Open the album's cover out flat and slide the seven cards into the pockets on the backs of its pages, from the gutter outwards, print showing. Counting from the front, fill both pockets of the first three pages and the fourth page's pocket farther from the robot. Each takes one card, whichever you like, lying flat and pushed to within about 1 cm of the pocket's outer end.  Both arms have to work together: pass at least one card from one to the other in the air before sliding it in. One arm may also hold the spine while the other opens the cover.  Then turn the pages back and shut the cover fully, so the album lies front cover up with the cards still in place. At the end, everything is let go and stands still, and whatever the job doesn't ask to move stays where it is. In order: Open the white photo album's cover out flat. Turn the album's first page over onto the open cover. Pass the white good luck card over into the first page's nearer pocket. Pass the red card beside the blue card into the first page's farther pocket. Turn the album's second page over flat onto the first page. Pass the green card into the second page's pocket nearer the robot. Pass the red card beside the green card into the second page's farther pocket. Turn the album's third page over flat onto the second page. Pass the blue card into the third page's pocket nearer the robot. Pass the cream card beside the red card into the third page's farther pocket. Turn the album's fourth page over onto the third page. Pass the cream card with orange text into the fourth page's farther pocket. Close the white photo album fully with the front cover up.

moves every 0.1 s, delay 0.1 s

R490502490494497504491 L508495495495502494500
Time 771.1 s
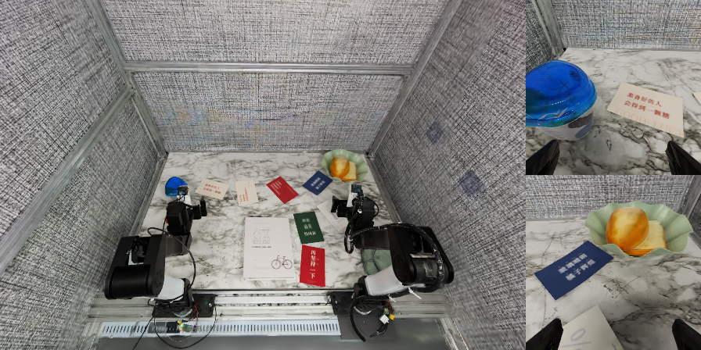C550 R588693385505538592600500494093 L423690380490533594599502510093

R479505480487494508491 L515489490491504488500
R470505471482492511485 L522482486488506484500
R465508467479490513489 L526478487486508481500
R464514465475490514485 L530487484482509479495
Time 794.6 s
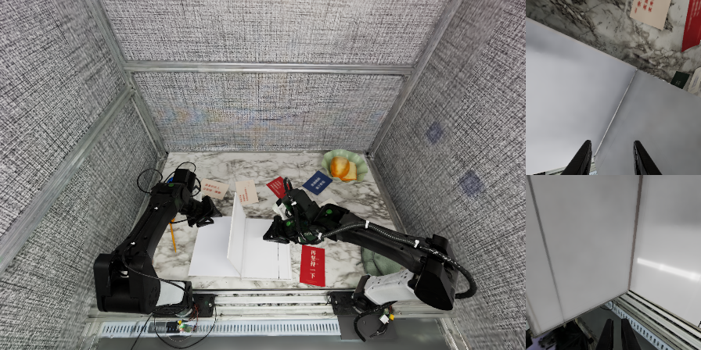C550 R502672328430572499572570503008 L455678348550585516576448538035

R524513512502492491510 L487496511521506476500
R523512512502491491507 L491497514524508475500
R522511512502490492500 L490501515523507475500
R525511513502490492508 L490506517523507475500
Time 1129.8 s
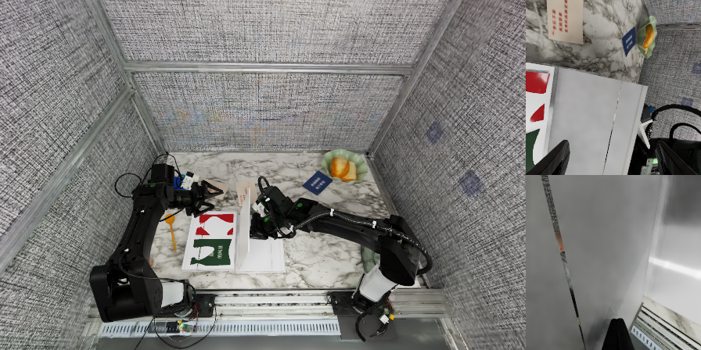C550 R483676331429570494570571503000 L459658357578553534549415520075

R453492494501502514500
R457497495501502511500
R469494498502503509500
R481486502503503508500
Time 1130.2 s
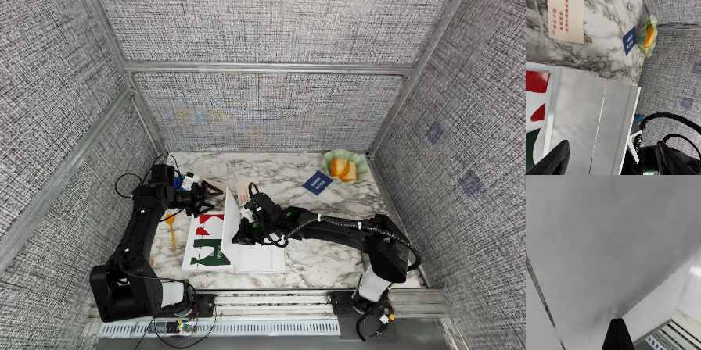C550 R472678327424564492564577502000 L459658357578553534549415521075

R488482505504503507500
R491485504503502506500
R492486503503502505500 L501507501496500508495
R492487502503502505500 L503514501493500515495
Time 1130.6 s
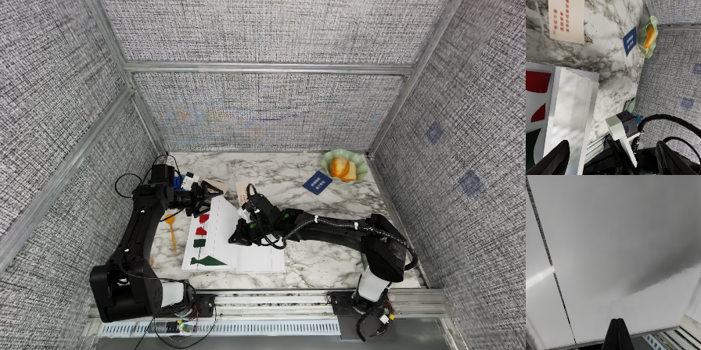C550 R470677328422562493562579502000 L459658357577554534550416521074

R508484502502502502500 L503517502492500518490
R525483502502501499500 L499516505492498519493
R538481502502500496500 L495516507492497518500
R548482501501500494500 L488517505493496515479
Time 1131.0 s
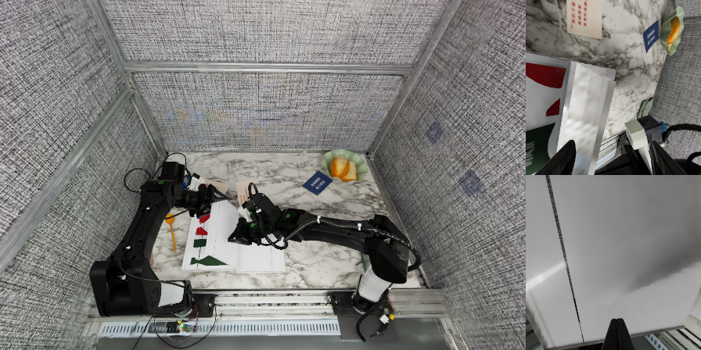C550 R473672328420561496560580502000 L461664356567569527565428525064

R552488502501499492500 L482518504494497512479
R553495498499498490500 L478519502495497510489
R547506502499497488514 L471521501499499503488
R540513508499497488506 L464524500502499496489
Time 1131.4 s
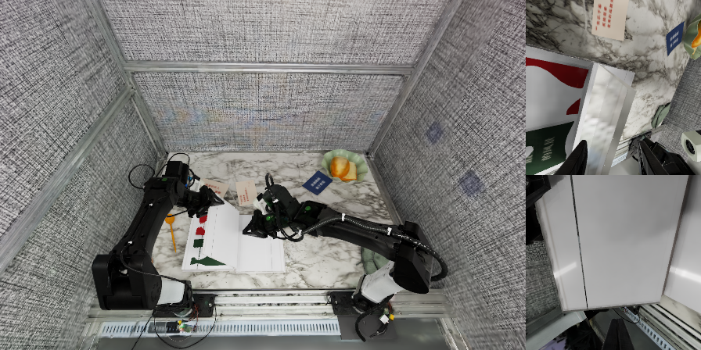C550 R484667331423564500564577503001 L458668356560576525570435529041

R532516510499496489500 L466525499503500492494
R529514513499496490500 L472524499506503487500
R526512515499496491505 L476523502509505484500
R524511516499496492505 L476524502510505482500
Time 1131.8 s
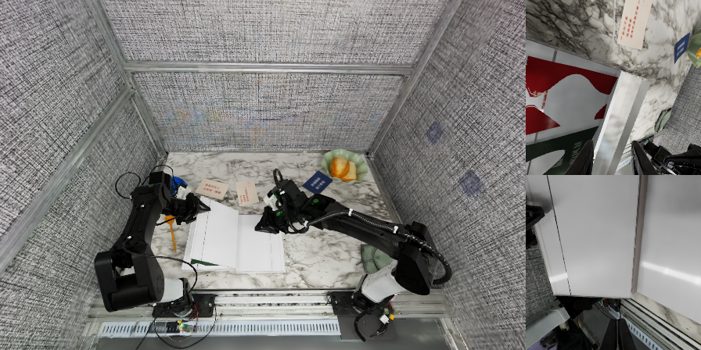C550 R494670337429571500571571502003 L445676354562573528565432533033

R526513517499496491506 L479526502512505481500
R527514518500496491505 L481527503513505480500
R524511515499496492500 L486522503513505482500
R526512517499496491500 L483518503512503486500
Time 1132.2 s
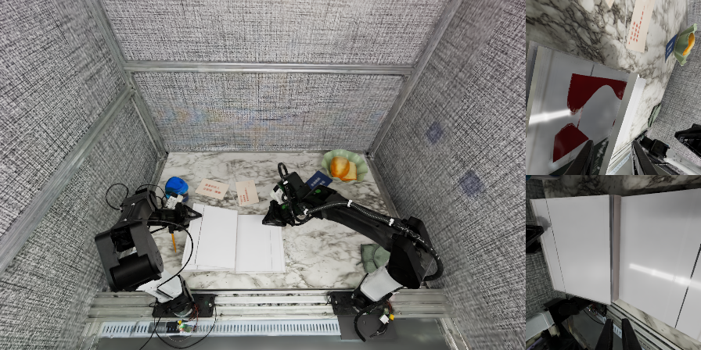C550 R501674344435576501576565503009 L436687354574560531553420528033

R529513520499496490500 L479513502511502489500
R523511514499496492500 L484507501508501491500
R526513515499496491506 L477501501506497493500
R529514517499496490506 L471493502505494495500
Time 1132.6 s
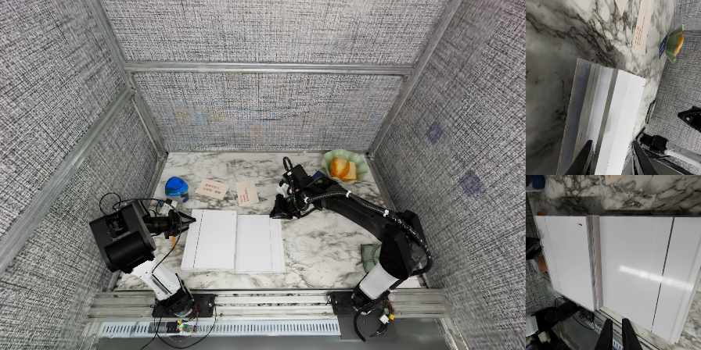C550 R508677352441580501580559503010 L430694353579552534547415522033

R523511514499497492500 L474491503504494496500
R525511515499498491500 L485478503502496495500
R525511513499497491500 L498465502500499495500
R525511515499497491500 L501456503500499495500
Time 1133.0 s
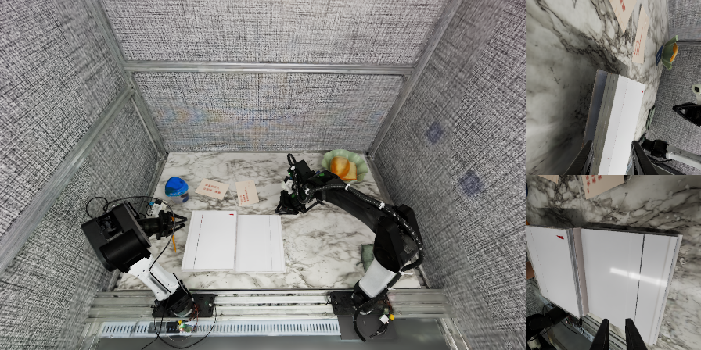C550 R514680359447585502585553505014 L422691354577551540546414521033

R530514519499498490507 L515459508500501495500
R534516522499498489507 L530467512500504494500
R526513515498497491500 L529478511499503493500
R524512512498497491500 L530487515498502492500
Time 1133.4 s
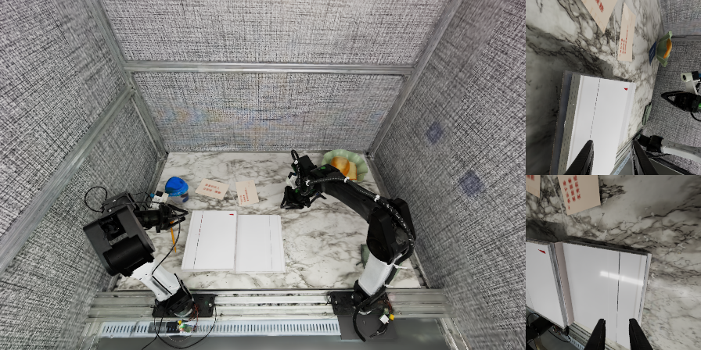C550 R521683367453588504588547505020 L427683356578551536548414518033

R523511510498497491500 L530493520499501493500
R526511513498498491500 L535496524501502494500
R522509509497498493500 L528496518501501494500
R523510509497498493507 L527497519501500494500
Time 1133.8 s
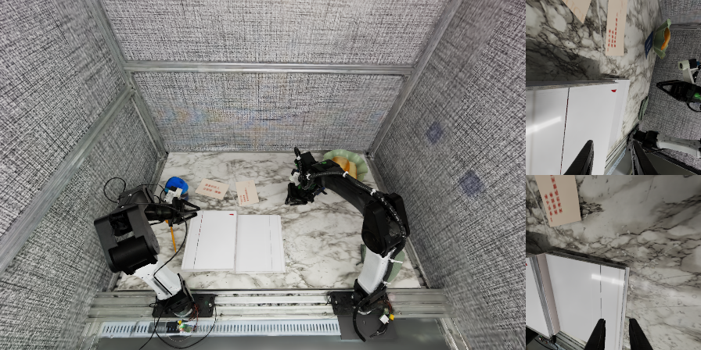C550 R527686374459591505591540506020 L439683361582549529547413515033

R522510509497498492507 L528497521501500494500
R524512513497498492500 L536499523501501495500
R521510508497498493500 L529497518501501495500
R522511507496498493500 L527496520501500495500
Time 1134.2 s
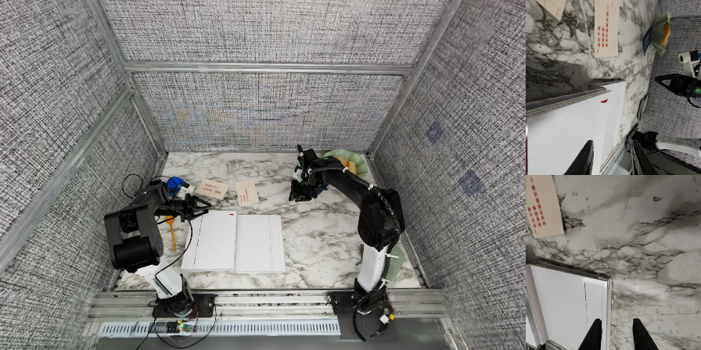C550 R531688378464593506593536507026 L448685365583548527546413514033

R523510508496498492500 L529496522501501494500
R525511513497498492500 L535498525501503494500
R521510507496499493500 L529499518500503494500
R522511506496499493507 L528502520499502494500
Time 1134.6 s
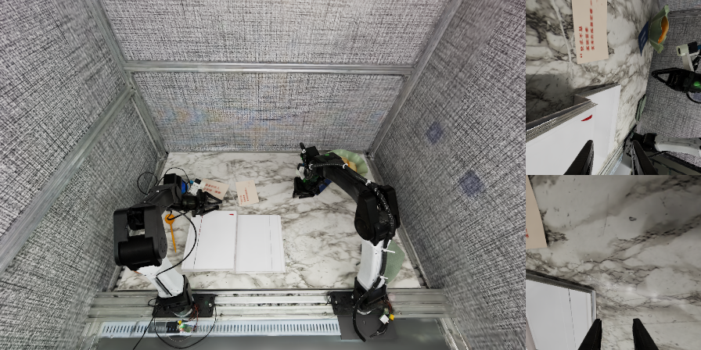C550 R536691384469595507595530507026 L457685369585547524546412511033

R522511507496498492507 L529503523499502495500
R525512512496498492500 L536504526500503495500
R522511507496499493500 L529502522500503495500
R523511506495499493500 L527500525501502496500
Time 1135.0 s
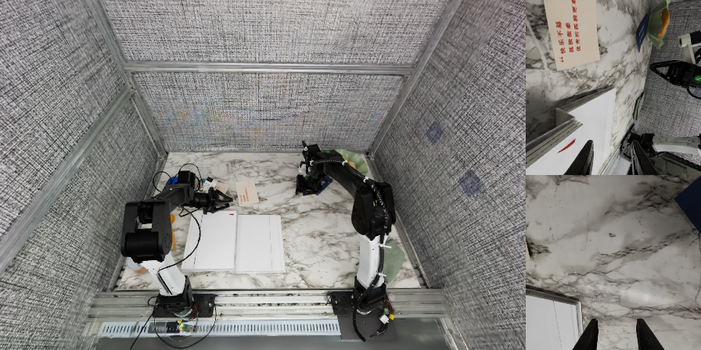C550 R541693390474596508597525507033 L468688373587546519544411511033

R523511506495499492500 L529499528502503496500
R525512512496498492500 L536500531502504496500
R522511506495499493500 L529501524502503497500
R523512504495499493506 L528502523501503497500
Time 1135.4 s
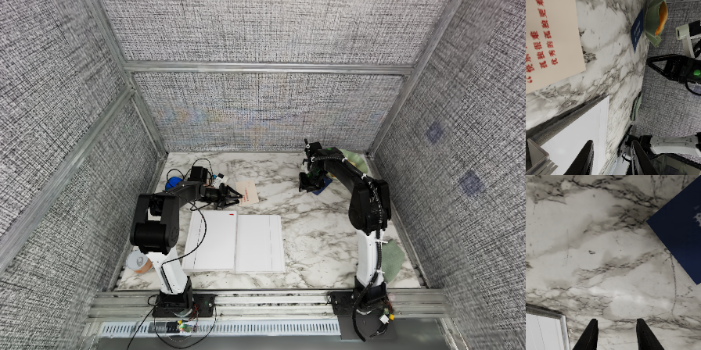C550 R546696395480597509598520507033 L477689379589544515543410508033

R523511505495499493506 L529502525501503497500
R525512510496498492500 L536504531502504498500
R522511506495499493500 L529504523502503498500
R523512505495499493500 L529505522501503498500
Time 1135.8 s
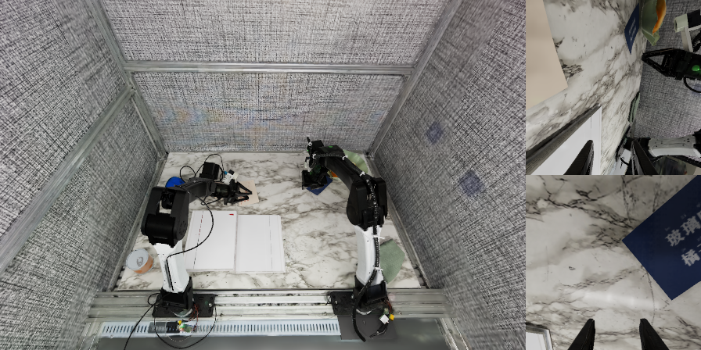C550 R551698401485598510599514507038 L487690384590542511542409506033

R524513505494499492500 L530505524501503498500
R525513508495499492500 L534506528502503498500
R522512504494499493500 L528506522501503498500
R521512500494499494507 L525506518501503499495
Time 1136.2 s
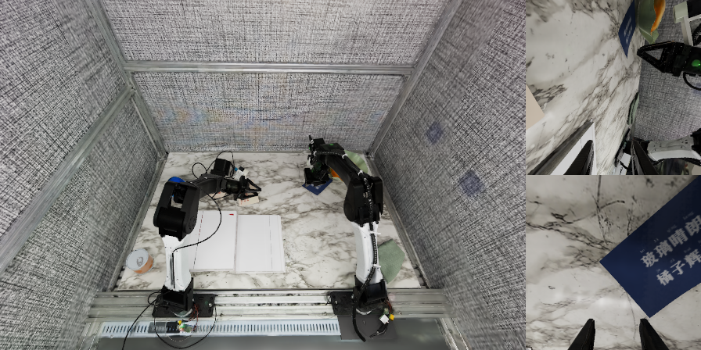C550 R556700407491599512599509507038 L496691389591541507541409503033

R518510498494499495507 L520504518501502499495
R517510498494499495500 L519504518
R516509498494499495500 L517506514499501499500
R514509496494499496500 L515507512499501499500
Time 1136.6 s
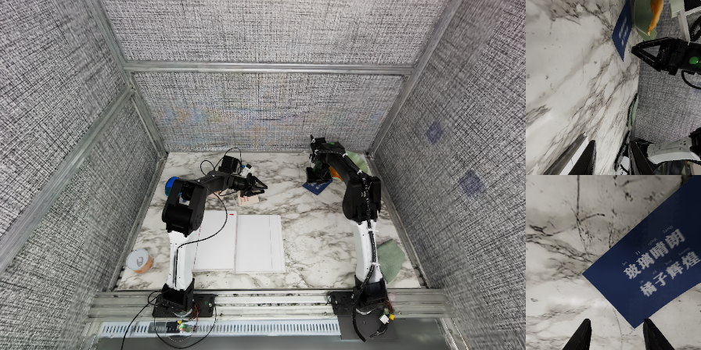C550 R559702410495599512600505507044 L503691393591540504540408501028

R513509494493499496500 L512507512
R512509493493499497500 L511506512500501499500
R512508494494499497500 L511506511
R512509493494499497500 L511506511
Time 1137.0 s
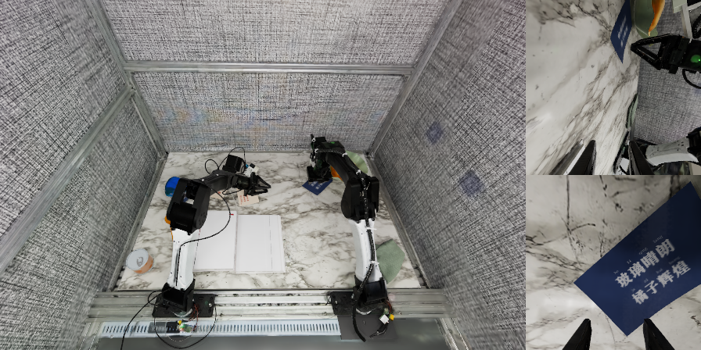C550 R561703412497599512600502507044 L506692395592540503540408501028

R512508493494499497500 L511507509500501499500
R510508493494499497500 L508506509
R509507491494500498500 L505505509
R508507490493500498500 L503505507
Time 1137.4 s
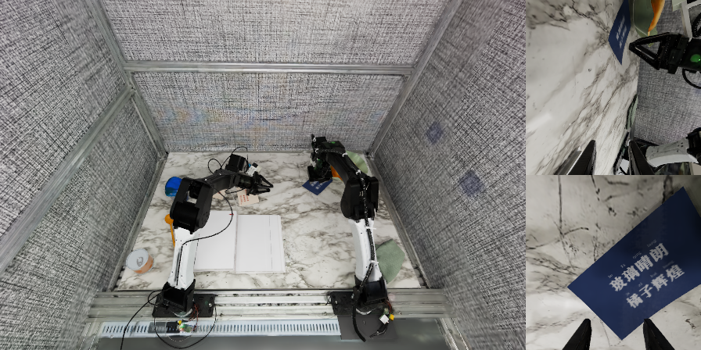C550 R562703413498599512600501508044 L508693396592540502540408500028

R508507489493500499500 L503505507
R508507490494500499500 L503505507
R507507489494500499500 L502505507
R506507490494499499500 L502504505
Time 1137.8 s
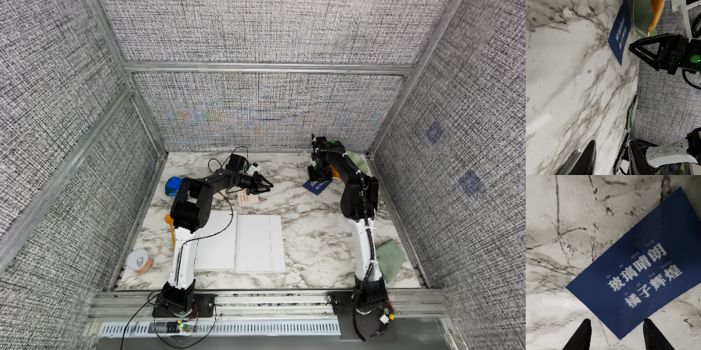C550 R563703413499599511600501507044 L509693397592540502540408501028

R504506492495499499500 L501502503
R501505494497499499500 L501499502
L501498502
R500496501 L501498501
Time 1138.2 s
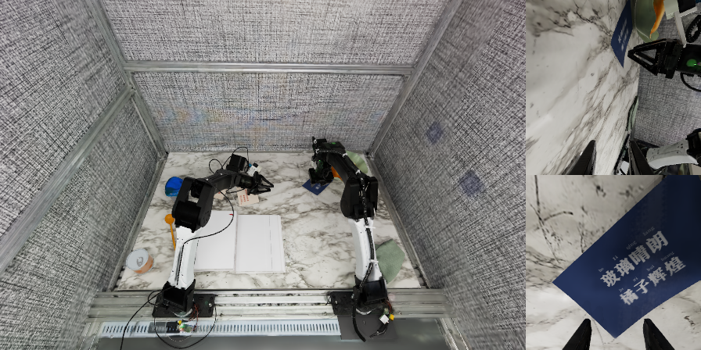C550 R564705410500600506600500508044 L509694397592539502539408501028

R499497501
R499497501
R499497501
R499497501
R499497500
R500497500
R500497500
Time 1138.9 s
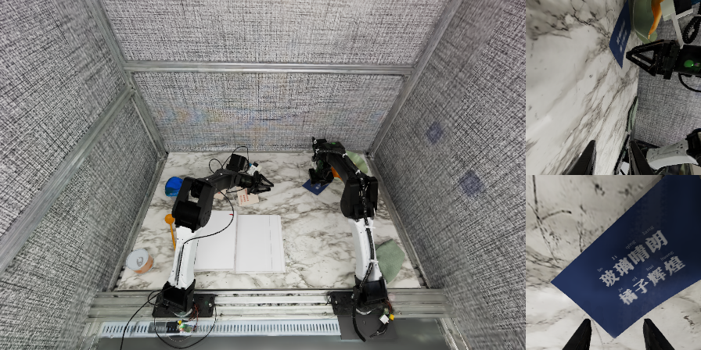C550 R564706410500600506600500508044 L509694398592539503539408500028

R500496501
R499494502
R500494502
R500501503
R501509503501499500500
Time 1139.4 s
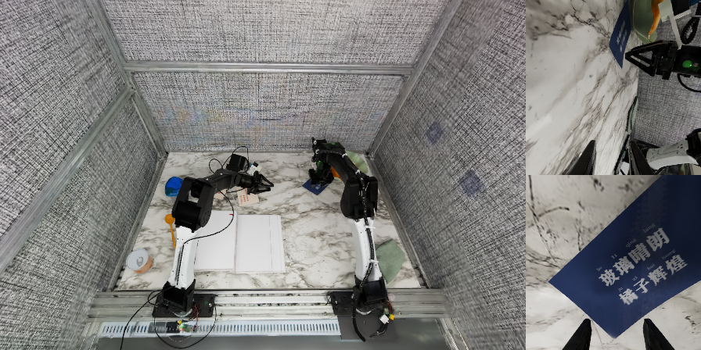C550 R564706410500600506600500508044 L509694398592539503539408500028

R500514502
R500517501
R499516502
R499515502
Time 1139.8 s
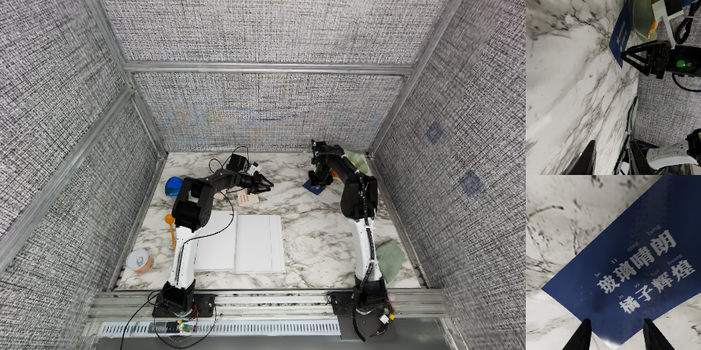C550 R564710410500600506600499509044 L509694398592539503539408500028

R500515501500499500500
R500517498498499500500
R500513498
R500513497
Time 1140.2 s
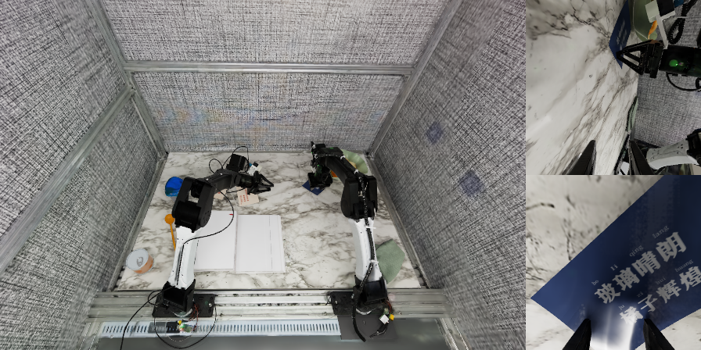C550 R565712410500600506600499509044 L509694398592539502539408500028

R500512491497495500500
R499513485496491500500
R499513479495487500500
R498513475495484500500
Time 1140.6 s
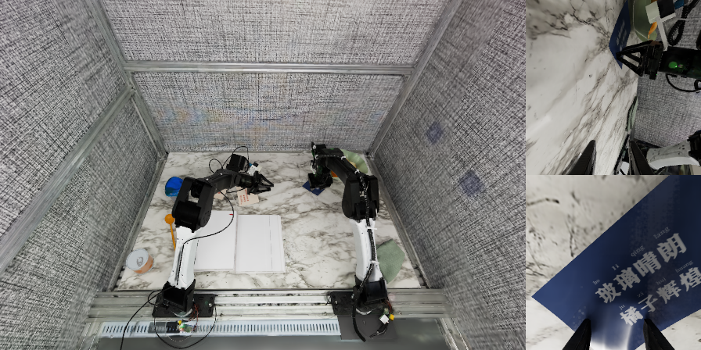C550 R565712409500600508599499513044 L509694398592539502539408500028

R498513471494482500500
R497513470494480500500
R497513471494479500500
R496512471494478500500
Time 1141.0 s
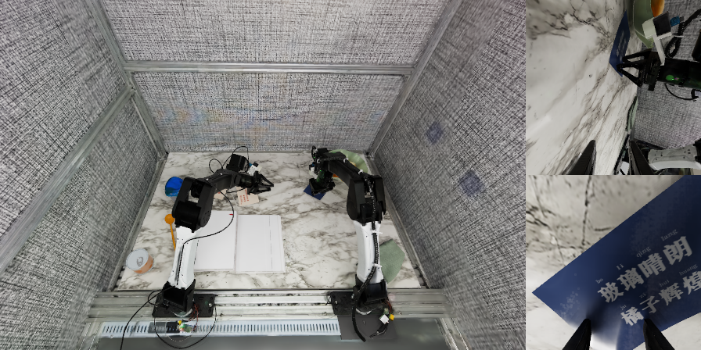C550 R566712401499600506595499530044 L509694398592539502539408500028

R495512470494478499500
R494512469494478499500
R493512468494478499500
R493512469494478499500
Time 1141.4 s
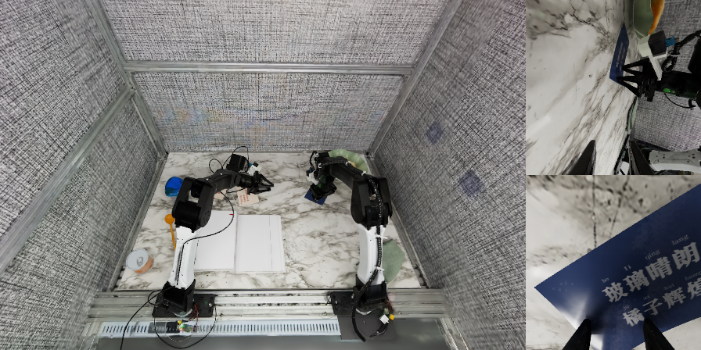C550 R565712394499600505588498548044 L509694398592539502539408500028

R494511469494478499500
R494511469494478499500
R495511469494478499500
R495511470494479499500
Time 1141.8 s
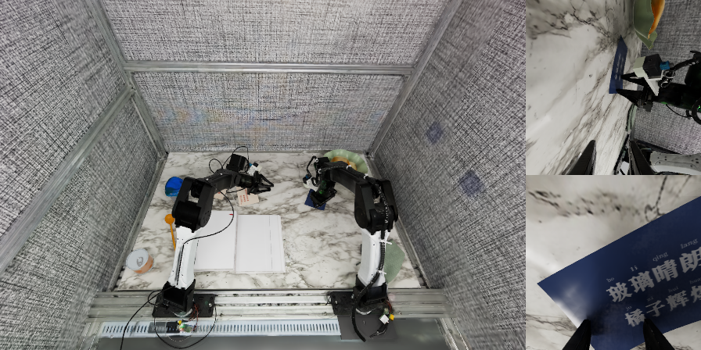C550 R565712387500600503578498562044 L509694397592539502539408500028

R495510471494480499500
R495510472495481499500
R496510479495486499500
R497510485495491499500
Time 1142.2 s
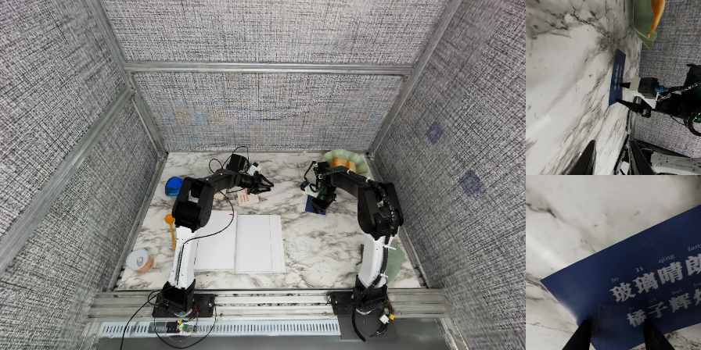C550 R564712380500600502564498576044 L509694397592539502539408500028

R497503496497497500500
R498496501498501500500
R498488501
R497480501
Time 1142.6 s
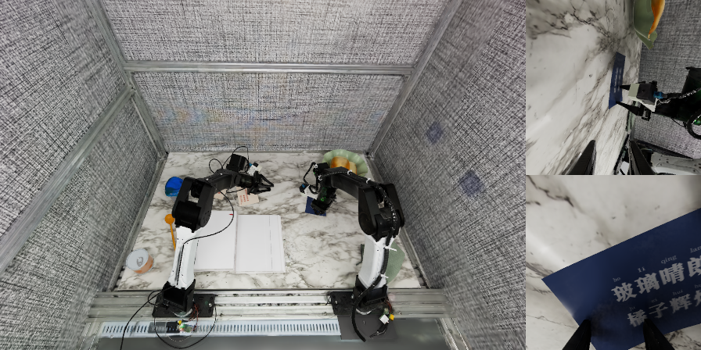C550 R564711380500600502563498578044 L509694397592539502539408500028

R496484502498508501508
R495490502497516501508
R494495503497522500511
R492498504497524500507
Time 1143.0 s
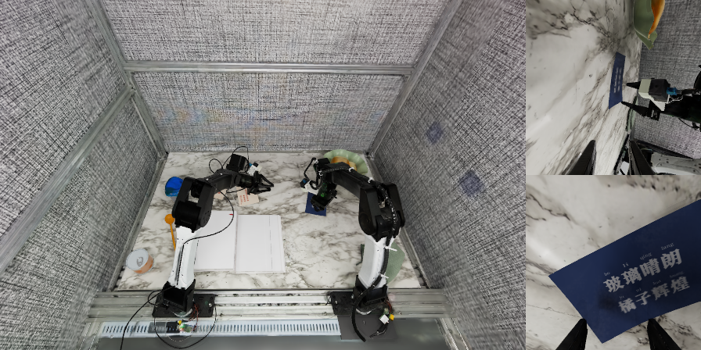C550 R563706382500600504568497573053 L509694397592539502539408500028

R491502504496526500511
R491507503495526500508
R492511502494527500511 L509504500
R493512502494527500507 L519508500
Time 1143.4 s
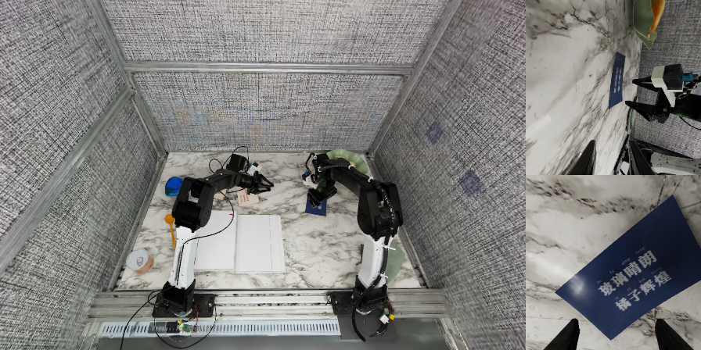C550 R561703385500600506583497555066 L509694397592539502539408500028

R492511503494527500511 L528512501
R492510504495527500508 L532513503
R493510501495520500505 L521507508502498501500
R494511500495519499508 L518502512504497500500
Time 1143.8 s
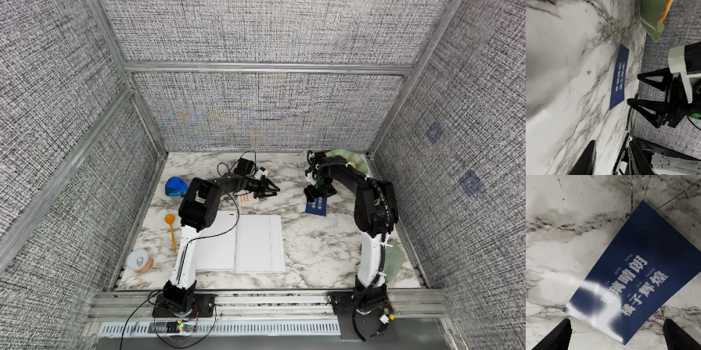C550 R560703388500600505595498531078 L519700394592539497539408503028

R494511500495518499507 L516499514505496500500
R494511502495517499500 L516500514505496500500
R495512500495513499500 L512501512504496500500
R496512499495511499508 L512501510504497500500
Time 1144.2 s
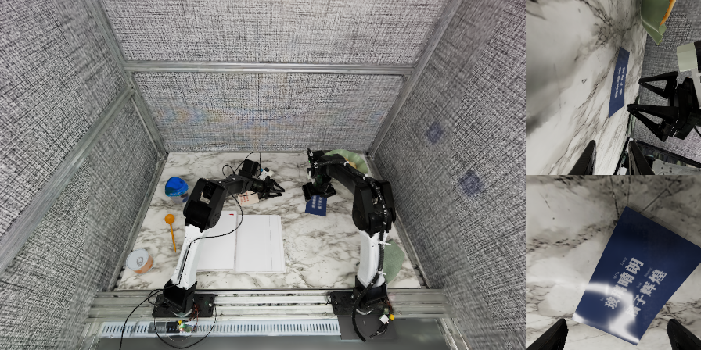C550 R559703389501600505599498517084 L523701395592539498539408502028

R496512498495510499508 L510500511504497500500
R495512499495509499500 L510499512504497501500
R495512500496509499500 L510500511504497501500
R495512500496509499500 L510500510504497501500
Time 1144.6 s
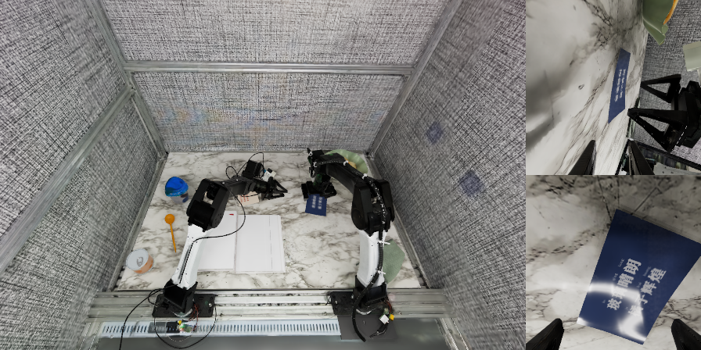C550 R559703390501600504599499510091 L526701395592539498539408502028

R496512500495509499500 L509501509503497500500
R496512500495507499500 L508501510504497500500
R496512499495505499500 L505499510504497500500
R497512497495503499500 L503496511504497500500
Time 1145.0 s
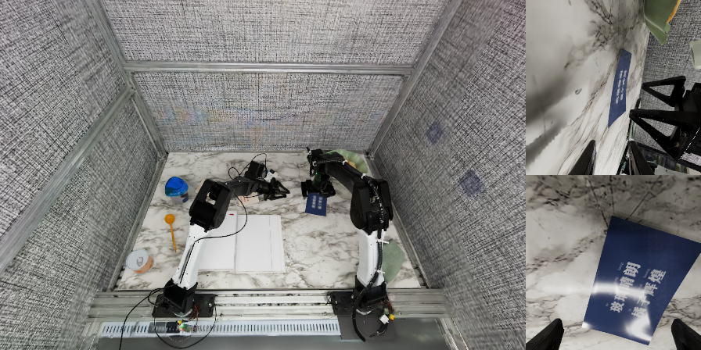C550 R558702391501600504600499503091 L528703395592539498539408503028

R497512497496502499500 L502495511504497500500
R497513497496502499500 L502495511504497500500
R497511497496501499500 L502497510504497500500
R498507498 L501498508504497500500
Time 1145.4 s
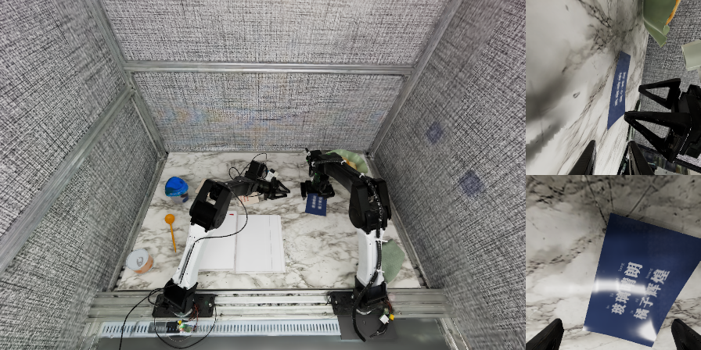C550 R558705390502600502600498501091 L528702396592539499539408502028

L501499505502498500500
L500500503
hold
hold
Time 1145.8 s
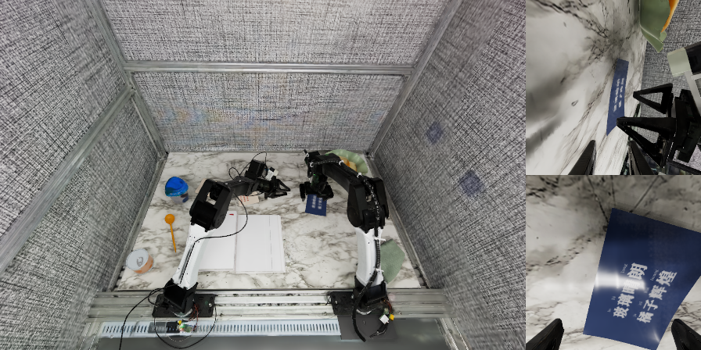C550 R557706390502600500600498501091 L529702398592539502539408501028

hold
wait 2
R504500504501507500500 L512499507505503500500
R508502507501514500500 L524498515510505499500
R511504509501520500500 L522500512509505500500
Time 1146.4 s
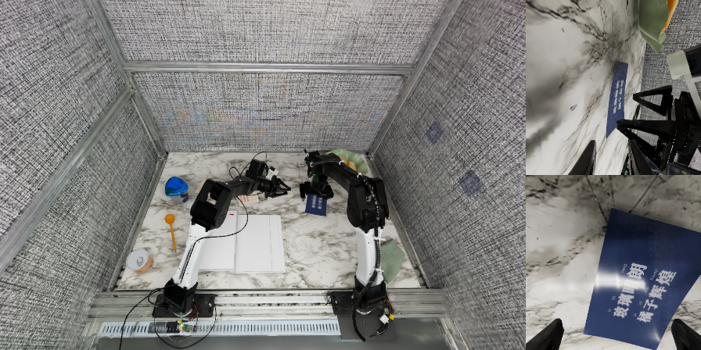C550 R557706390502600500600498498091 L530701400592538502538408498028

R513507510500523500500 L512504501505504501500
R512511507499518500500 L501507495500502502500
R510513504499512500500 L497505497
R507515501499506500500 L496505498
